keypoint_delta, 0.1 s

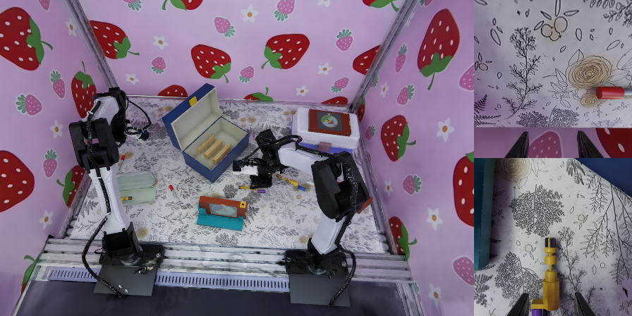R 69 858 465, -39 92 2, 6 1 100, 39. L -481 859 657, -31 95 0, -2 0 -100, 42. Camera 911, 1 83 56, 100 -1 0

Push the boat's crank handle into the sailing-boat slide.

R499503501500499505500499496 L501500496502499494498499503
